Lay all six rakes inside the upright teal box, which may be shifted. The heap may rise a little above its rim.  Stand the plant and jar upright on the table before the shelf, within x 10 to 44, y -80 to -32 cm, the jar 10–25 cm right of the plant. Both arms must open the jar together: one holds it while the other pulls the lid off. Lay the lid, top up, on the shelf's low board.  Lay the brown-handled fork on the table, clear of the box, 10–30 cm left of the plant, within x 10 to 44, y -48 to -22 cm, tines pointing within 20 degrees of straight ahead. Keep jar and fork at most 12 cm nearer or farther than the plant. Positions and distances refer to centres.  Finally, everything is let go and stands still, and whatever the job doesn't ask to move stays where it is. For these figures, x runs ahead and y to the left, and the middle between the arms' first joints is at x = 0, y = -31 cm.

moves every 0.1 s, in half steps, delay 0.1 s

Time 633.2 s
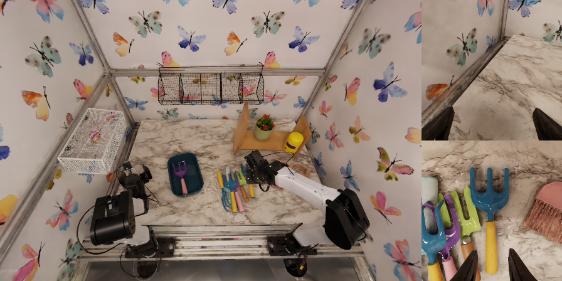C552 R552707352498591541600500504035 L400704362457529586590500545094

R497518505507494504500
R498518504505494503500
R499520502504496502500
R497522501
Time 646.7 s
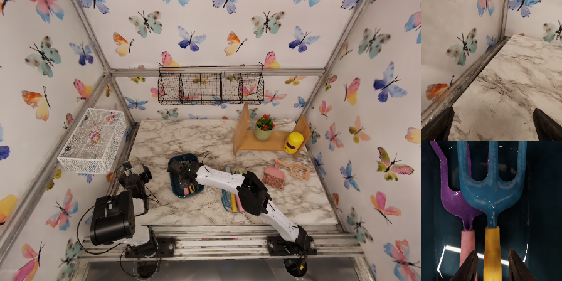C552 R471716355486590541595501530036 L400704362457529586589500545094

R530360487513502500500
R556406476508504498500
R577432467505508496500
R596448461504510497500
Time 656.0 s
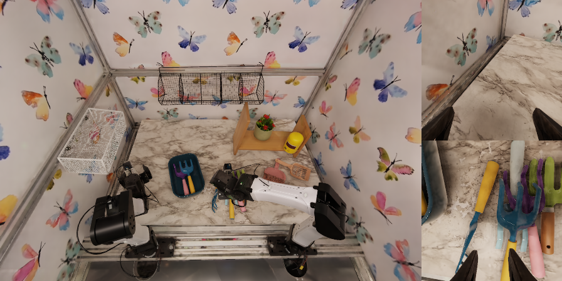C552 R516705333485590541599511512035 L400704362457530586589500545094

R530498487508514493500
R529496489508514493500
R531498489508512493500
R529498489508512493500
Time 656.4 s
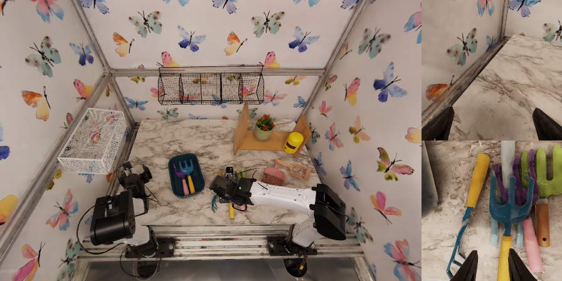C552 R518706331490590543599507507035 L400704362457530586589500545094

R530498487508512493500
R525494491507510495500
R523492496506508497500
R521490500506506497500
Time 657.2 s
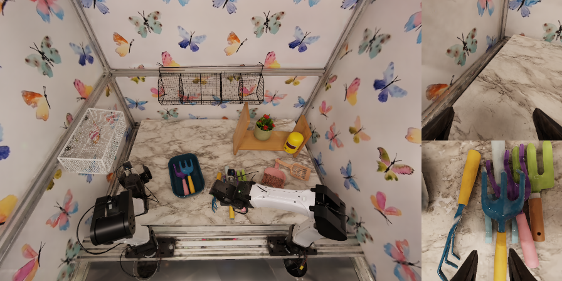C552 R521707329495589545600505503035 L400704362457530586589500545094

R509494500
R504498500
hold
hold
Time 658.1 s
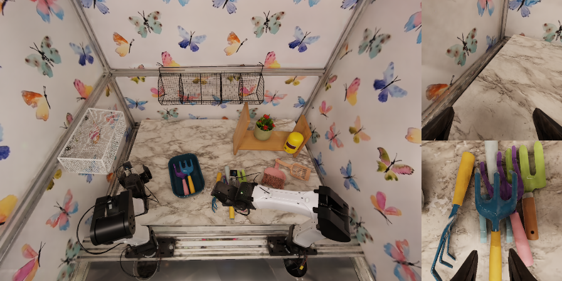C552 R523708328496589546600503502035 L400704362457530586589500545094

R501566478
R496562486498504499500
R492550493
R488540500
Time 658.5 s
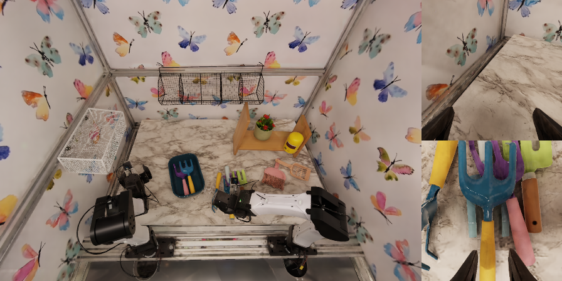C552 R526717323499590544600500502035 L400704362457530586589500545094

R489536503
R491536504
R494536503
R494534503
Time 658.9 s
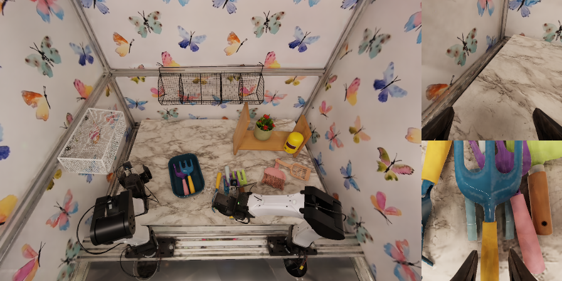C552 R525721323498590545600501501035 L400704362457530586589500545094

R494532503
R495532502
R496530503
R496524503
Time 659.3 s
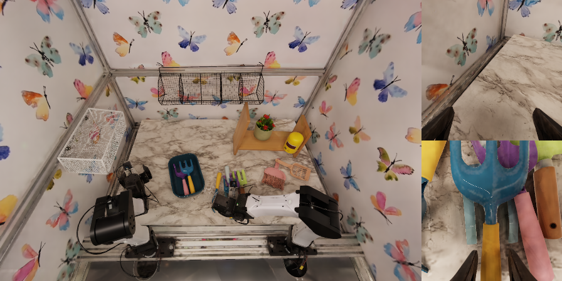C552 R525724323498589545600502501035 L400704362457530586589500545094

R496518503
R496514503
R499514502
R499514502
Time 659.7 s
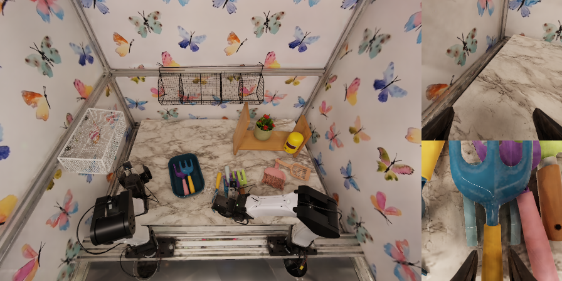C552 R524725323498589545600502501035 L400704362457530586589500545094

R500512500
R499506502
hold
hold
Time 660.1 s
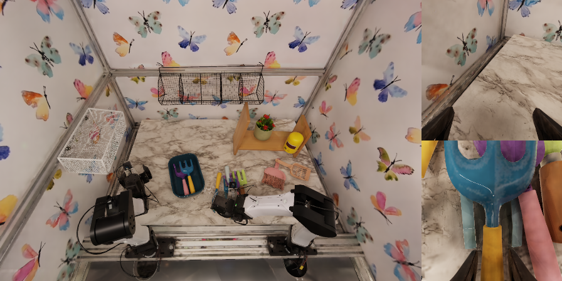C552 R524726323499590544600501501035 L400704362457530586589500545094

hold
hold
R500500500500500500465
R500500500500500500465
R500498500500500500480
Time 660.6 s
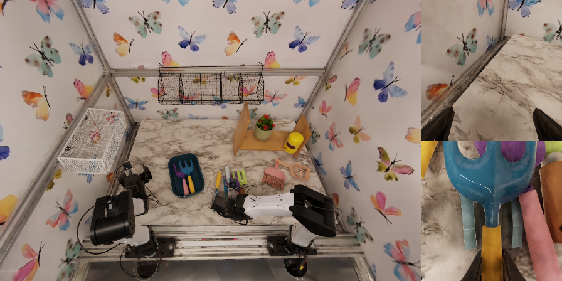C552 R524727323499590544600501501022 L400704362457530586589500545094

R500498500500500500479
R500500500500500500479
R500474500
R500448500
R499402502
R496364503
R488344505
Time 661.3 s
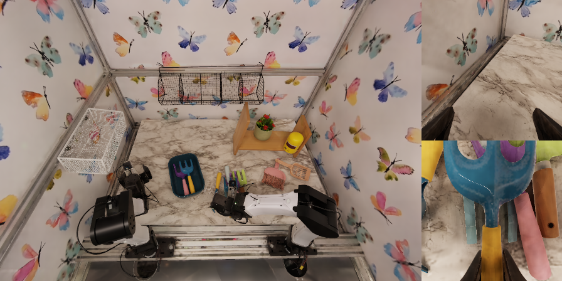C552 R524720324500590544600500501022 L400704362457530586589500545094

R491346504500498500490
R478392511501492494490
R465434515500488491490
R452466522501486489490
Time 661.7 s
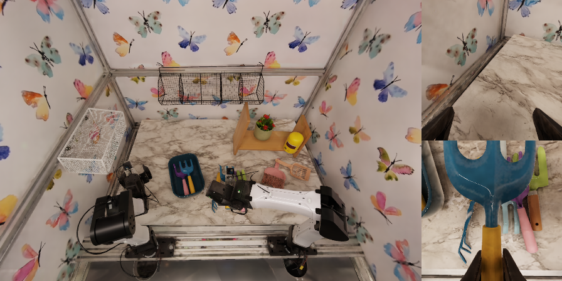C552 R517697327494588546600506501022 L400704362457530586589500545094

R465488515500488488490
R455490519504486493490
R445488525505486496490
R425488534508484498490
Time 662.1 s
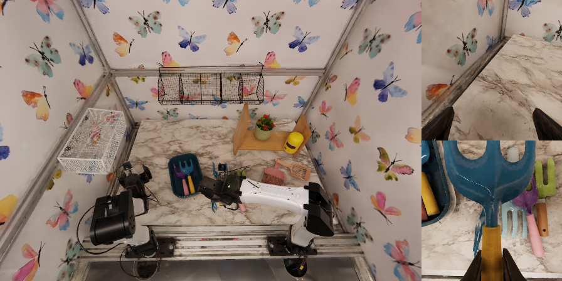C552 R510696330496589546600502506022 L400704362457530586589500545094

R439490528507486499490
R441490529507486499490
R433486532506484501490
R414484540508484502490
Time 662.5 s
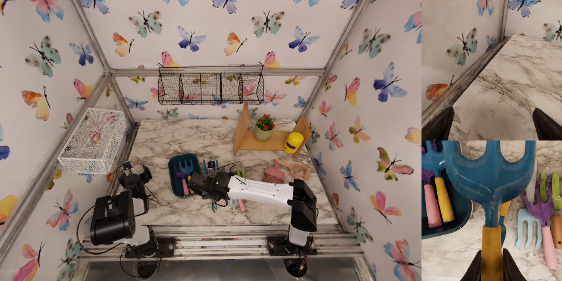C552 R498696335493588548599501512022 L400704362457530586589500545094

R438488530506486501490
R441492529507486499490
R437490532507486499490
R417488539508484502490
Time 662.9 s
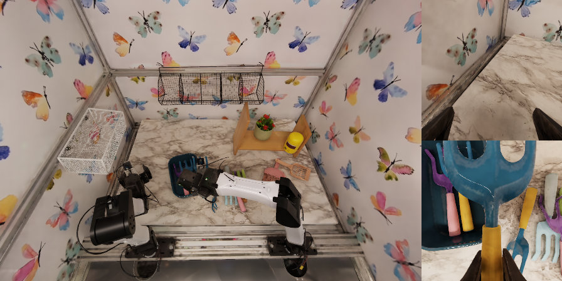C552 R488696339490587549599501517022 L400704362457530586589500545094

R440490531507486499490
R444496528505486498490
R442498532505486498490
R424498538505484498490
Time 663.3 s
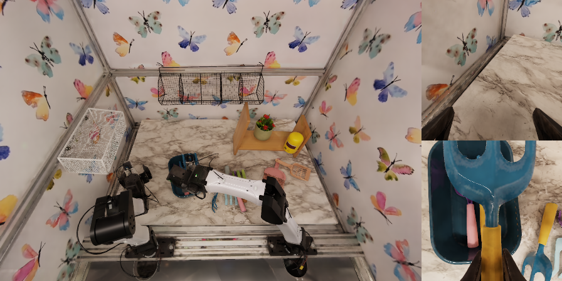C552 R475696344486585551597502523022 L400704362457530586589500545094

R447500530504488497490
R462524520496488495490
R474548515489490492490
R474546513488490493490
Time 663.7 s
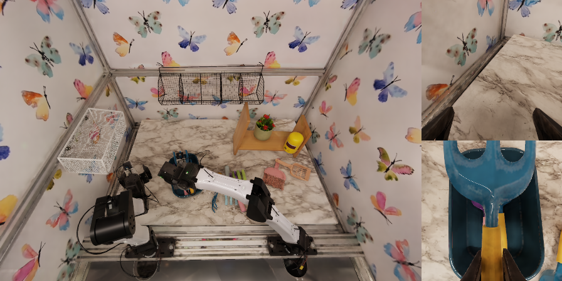C552 R467699348484584551596502527022 L400704362457530586589500545094

R481562506482492495490
R494564494478492495490
R495558493479494497490
R492540493482494499490
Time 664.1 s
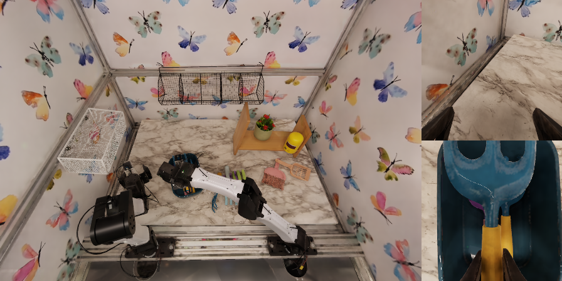C552 R466709350488588545596499528022 L400704362457530586589500545094

R492534493484494500490
R489528494486494501490
R489526494487496502490
R491526495487496502490
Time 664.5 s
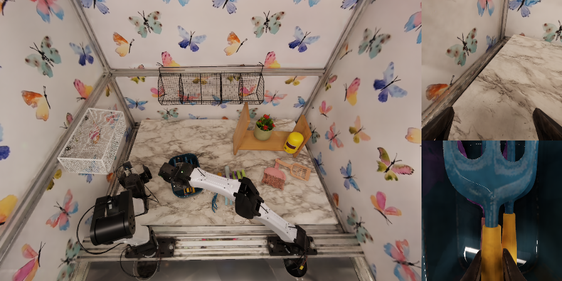C552 R466716349489591539596499528022 L400704362457530586589500545094

R494524494488496500490
R493520496490496501490
R493518496490496501490
R493518496490496501490
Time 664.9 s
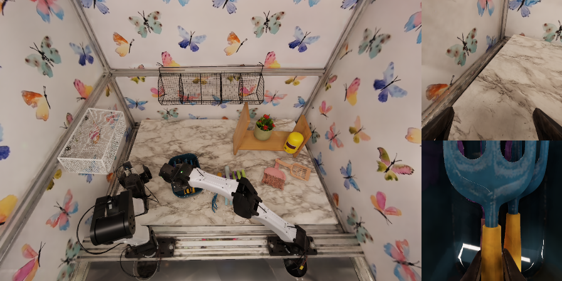C552 R466719349490593537596499528022 L400704362457530586589500545094

R493516496490496501490
R494512494492496502490
R495508493492496502490
R496506491492494502490
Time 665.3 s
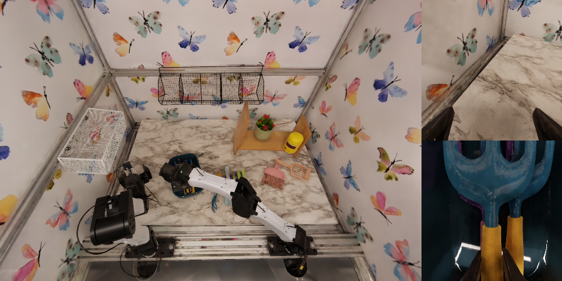C552 R466721350490593535596500528022 L400704362457530586589500545094

R496506491492494502490
R494506490493494501490
R496506491493496501490
R498506492495496502490
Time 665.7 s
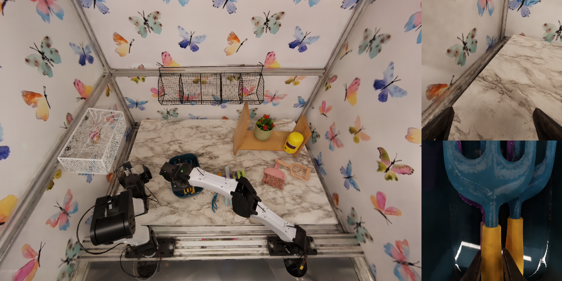C552 R466721350489593534596501528022 L400704362457530586589500545094

R497504494
hold
hold
hold
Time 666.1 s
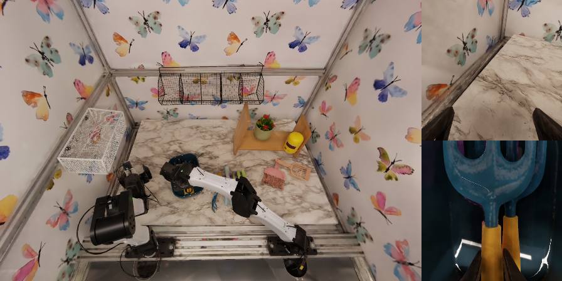C552 R465722349489594532596501529022 L400704362457530586589500545094

R501500498500500500515
R500500500500500500515
R500500500500500500513
R498494504
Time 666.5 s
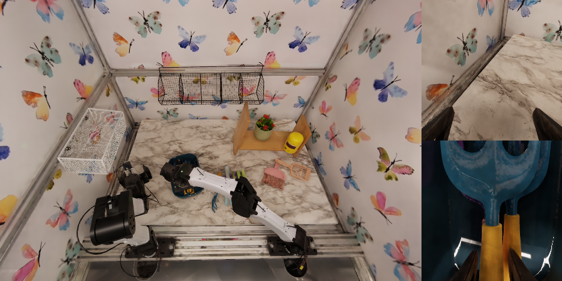C552 R465722348489594531595502530035 L400704362457530586589500545094

R500492504
R500494504
R500468504510502503500
R499442506516502504500
R499398506527502508500
R497354505537502511500
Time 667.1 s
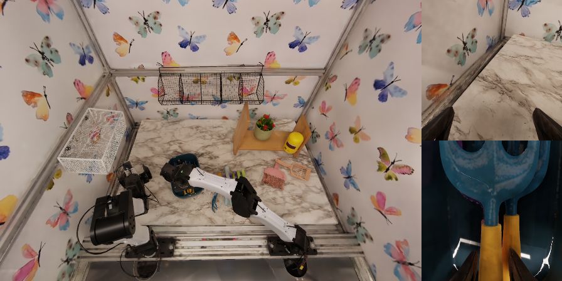C552 R466721349490594534595500530035 L400704362457530586589500545094

R514326503540502515500
R515360506532502513500
R535370507530504512500
R553416506521504507500
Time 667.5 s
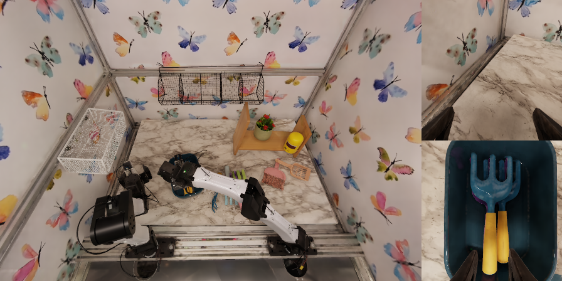C552 R466702348484588545595501531035 L400704362457530586589500545094

R575446496512504502500
R583456490509504505500
R551454503509504509500
R550458504508504511500
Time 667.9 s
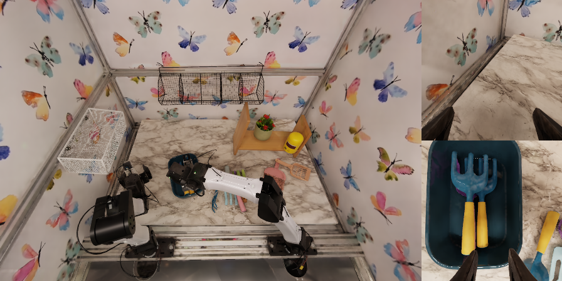C552 R479698344487587548595497531035 L400704362457530586589500545094

R556464506506504510500
R581474494503504506500
R556470498502502508500
R552466496503502511500
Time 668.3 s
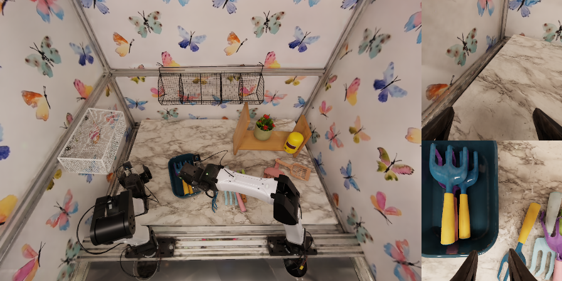C552 R492696343488587548596497529035 L400704362457530586589500545094

R555472496501502510500
R577480488497502505500
R557478492499502506500
R554474493500500509500
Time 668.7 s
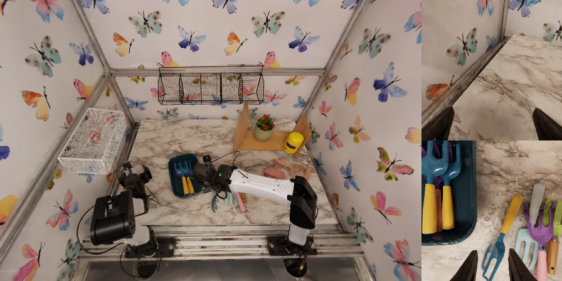C552 R501695341488587547596498528035 L400704362457530586589500545094

R560480490498500508500
R579486484497500505500
R558482490
R556484489499500506500
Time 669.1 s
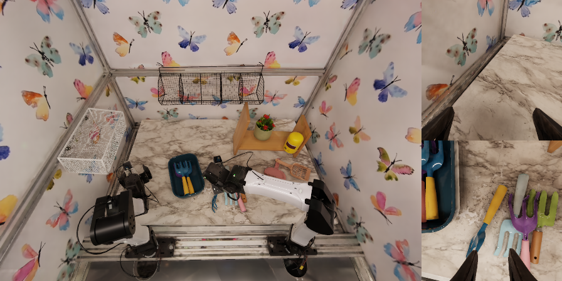C552 R512694339488588545596499528035 L400704362457530586589500545094

R560490487497500505500
R580498482
R559492489
R549508490498500504500
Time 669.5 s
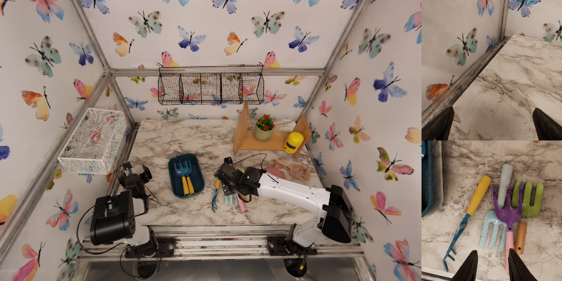C552 R523694337488589544596500527035 L400704362457530586589500545094

R545530488
R553548486495498502500
R539532492
R512522502502498508500
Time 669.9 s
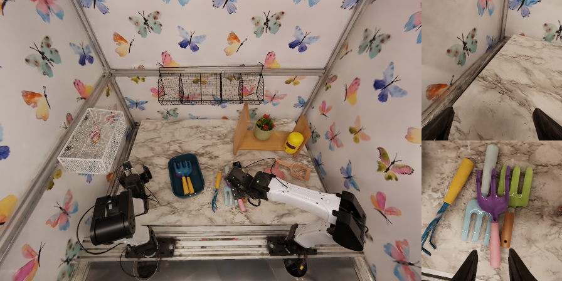C552 R534702333491591540596498526035 L400704362457530586589500545094

R494522506506498510500
R494528506504498509500
R494526506502500508500
R493518510504500509500
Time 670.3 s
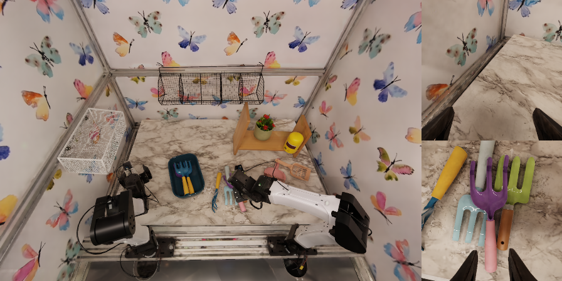C552 R534707333489591540596499528035 L400704362457530586589500545094

R491514509503500506500
R494514506503500506500
R494516506
R498520504
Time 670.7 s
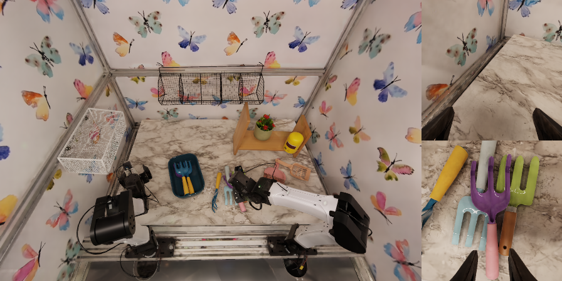C552 R534709334488590541596501528035 L400704362457530586589500545094

R498518504
R497512505
R497508505
R497504505
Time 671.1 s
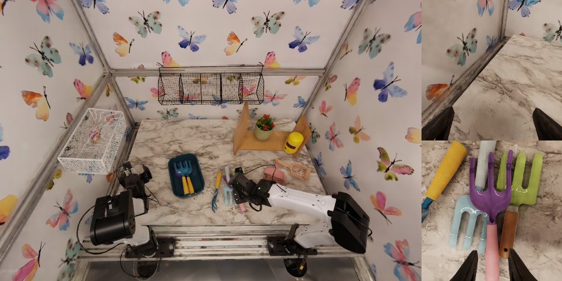C552 R534711334487590542596501528035 L400704362457530586589500545094

R498504504
R499506502
R499506502
R501504503
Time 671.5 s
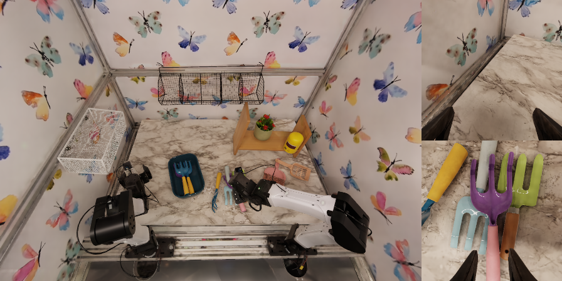C552 R533711334486590542596502528035 L400704362457530586589500545094

hold
hold
hold
hold
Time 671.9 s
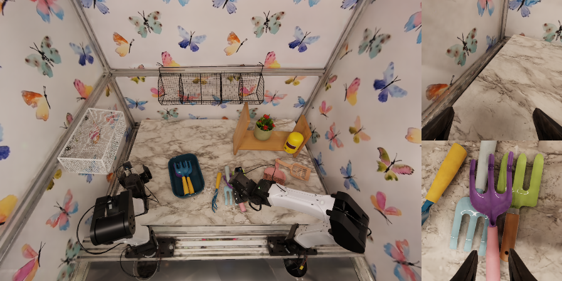C552 R533712334486590542596502527035 L400704362457530586589500545094

R505510482
R509518466
R516528445
R514522441
R509510459506504506500
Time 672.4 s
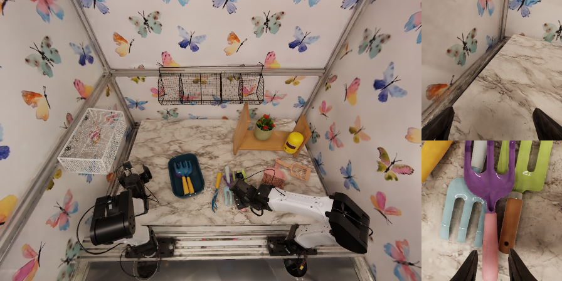C552 R536718326488591538595500531035 L400704362457530586589500545094

R504512480508506507500
R500516491508508507500
R500520496508508507500
R497510501507506504500
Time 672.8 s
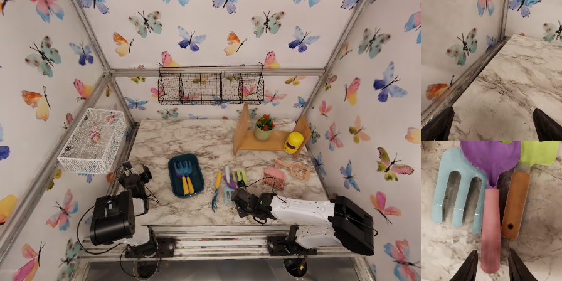C552 R538722321487591539595501531035 L400704362457530586589500545094

R494508506507506504500
R493510508507506504500
R497514505506504501500
R500514504506504501500
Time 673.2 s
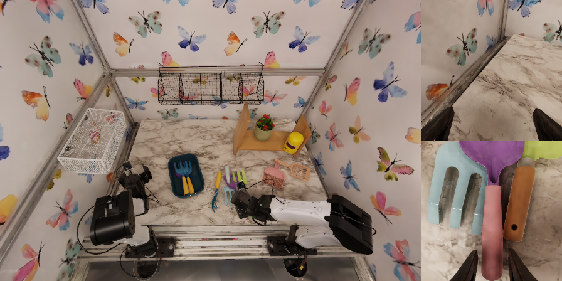C552 R537725322486591539595502530035 L400704362457530586589500545094

R497512505506504501500
R497512505506504501500
R497510505504504500500
R497504505504504502500
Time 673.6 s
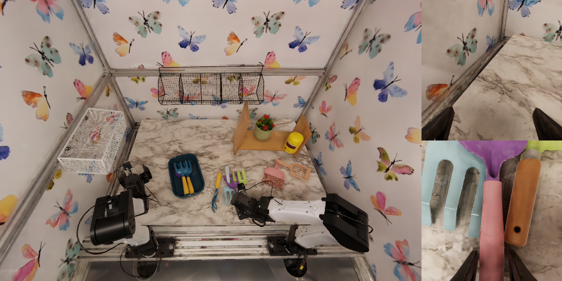C552 R538728321486591540595501530035 L400704362457530586589500545094

R497498505505504503500
R500496504504504502500
R501498503
R501496503
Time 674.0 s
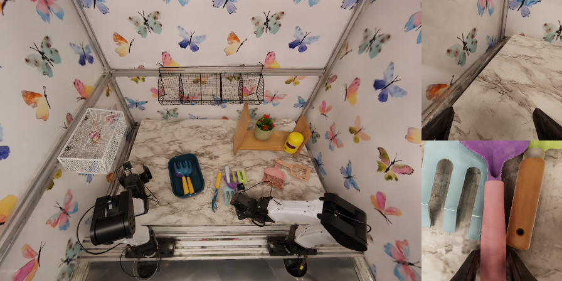C552 R537728322486591540596502530035 L400704362457530586589500545094

R501496503
R501496503
hold
hold
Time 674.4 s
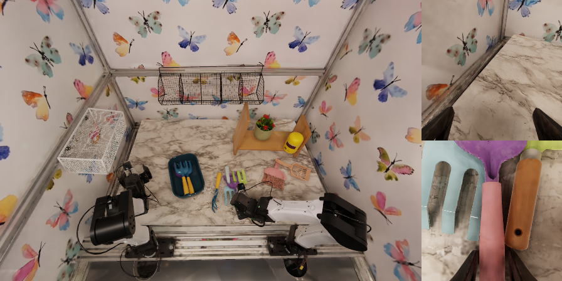C552 R537728322486590541596502528035 L400704362457530586589500545094

hold
R500498500502500501465
R500498500502500501465
R500498500500500500477
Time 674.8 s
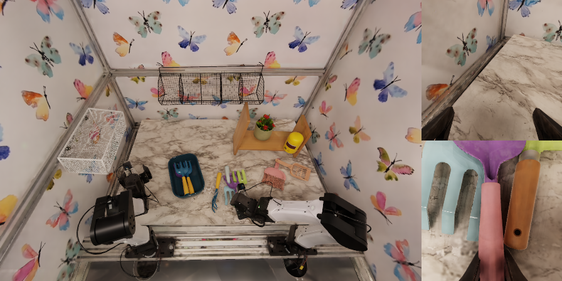C552 R537728322486590541596502528023 L400704362457530586589500545094

R500498500500500500477
R500498500500500500477
R500472500
R500448500
R496406503
R494374503
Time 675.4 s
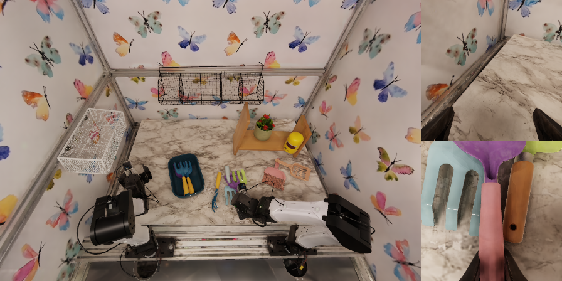C552 R538724322486590541596502528023 L400704362457530586589500545094

R494360503
R501362498497500494490
R486404501495500488490
R468440505493498487490
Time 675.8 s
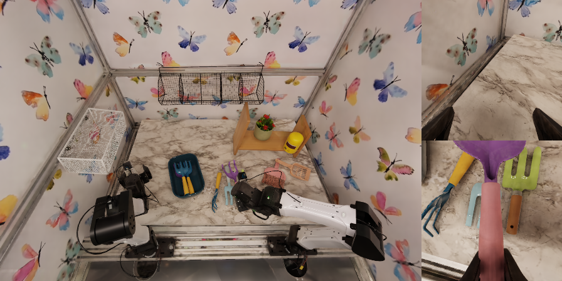C552 R533701324481588544596506528023 L400704362457530586589500545094

R450470512492498486490
R436490517493500487490
R424494522495500493490
R416496525
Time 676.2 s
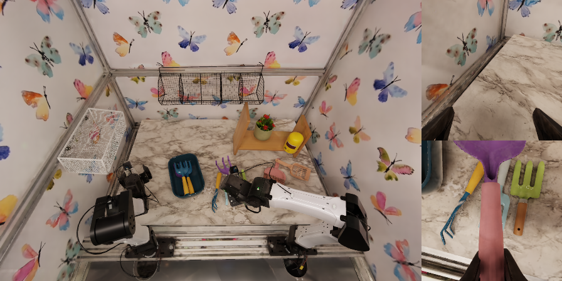C552 R522695327486590541596502529023 L400704362457530586589500545094

R441498520
R439498519
R433498523498500499490
R414498528
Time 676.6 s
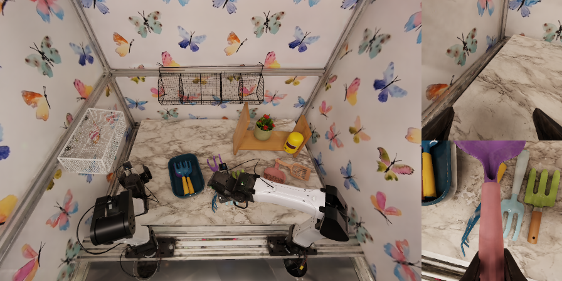C552 R514695329487591540596501529023 L400704362457530586589500545094

R433500523
R438502518
R435502519496500498490
R415502527
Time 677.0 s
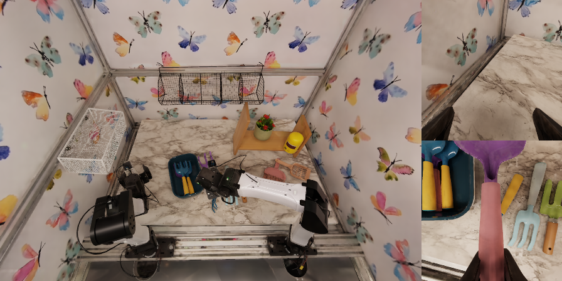C552 R501694334486591540596502529023 L400704362457530586589500545094

R435506519
R440510515496500495490
R440510515494500494490
R420508522493500496490
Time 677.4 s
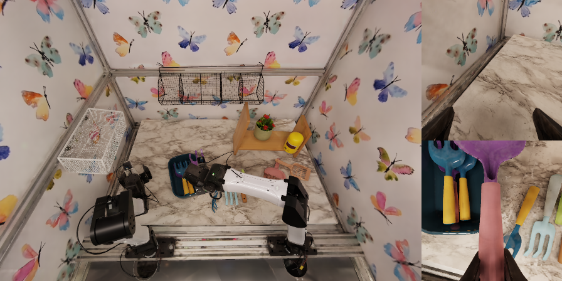C552 R491694337486591540596502529023 L400704362457530586589500545094

R441512516496498495490
R450534509494498494490
R453550506493498492490
R450552509494498494490
